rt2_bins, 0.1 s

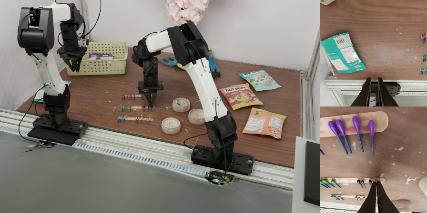R 233 25 20, -11 -4 -99, 30 -95 1, 5. L 212 343 141, 4 0 -100, -1 -100 0, 15. Camera -916 -390 828, 79 26 -56, 31 -95 0

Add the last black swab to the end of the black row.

0 128 128 128 128 129 128 225 128 128 128 128 128 128 210
